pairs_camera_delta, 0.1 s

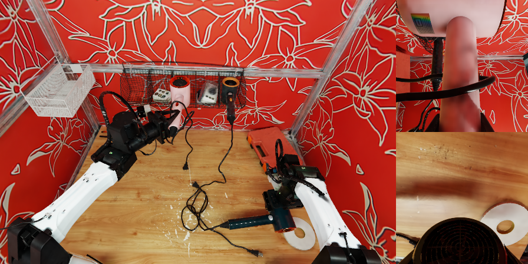R 297 278 753, 2 64 77, 99 -10 6, 73. L -73 -51 678, 72 -49 49, 4 -67 -74, 34. Camera 876, 2 -68 -73

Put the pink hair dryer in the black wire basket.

R: position x=+0 y=+0 z=+0 grip=-41 | L: position x=+0 y=+0 z=+2 rotation rx=-0.4 ry=-0.1 rz=+0.0 grip=-34
